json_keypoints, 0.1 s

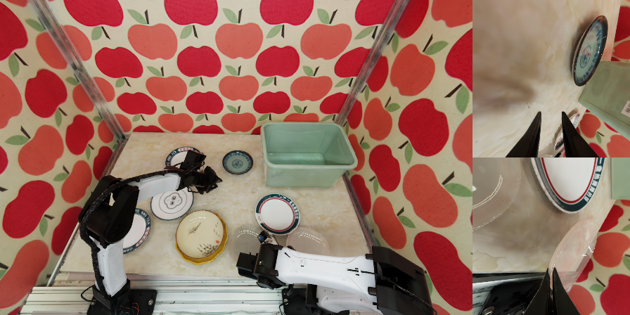R 107 -239 67, 36 -48 -80, 47 -65 60, 5. L 422 23 41, 33 -57 -75, 46 -60 66, 30. Camera -54 -55 793, 63 0 -77, 0 -100 0
{"right": {"points": [63.6, -181.7, 163.5, 100.8, -231.1, 59.9, 112.6, -247.2, 74.8]}, "left": {"points": [381.4, 90.5, 131.8, 432.9, 7.7, 57.6, 410.4, 37.5, 25.2]}}

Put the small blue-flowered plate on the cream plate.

{"right": {"points": [63.5, -181.9, 163.6, 101.9, -232.9, 61.5, 111.4, -245.8, 73.4]}, "left": {"points": [399.6, 72.0, 137.6, 472.8, -2.3, 73.2, 448.8, 22.1, 37.1]}}
